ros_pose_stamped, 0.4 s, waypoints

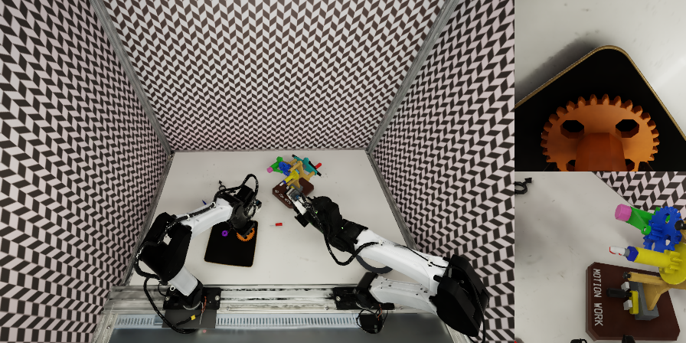R 295 -78 183, 79 44 -43, 60 -71 37, 21. L 244 126 48, 8 -14 -99, -68 -74 5, 46. Camera -120 56 881, 63 1 -78, 0 -100 -2
right_pose: {position: {x: 0.2946, y: -0.0776, z: 0.1831}, orientation: {x: -0.756, y: -0.381, z: -0.532, w: 0.022}}
right_gripper: {position: 0.0211}
left_pose: {position: {x: 0.2442, y: 0.1263, z: 0.0480}, orientation: {x: 0.929, y: -0.360, z: 0.062, w: 0.052}}
left_gripper: {position: 0.0463}

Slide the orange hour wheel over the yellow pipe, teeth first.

right_pose: {position: {x: 0.2946, y: -0.0775, z: 0.1832}, orientation: {x: -0.756, y: -0.381, z: -0.532, w: 0.022}}
left_pose: {position: {x: 0.2434, y: 0.1273, z: 0.0438}, orientation: {x: 0.931, y: -0.354, z: 0.062, w: 0.054}}
left_gripper: {position: 0.0470}
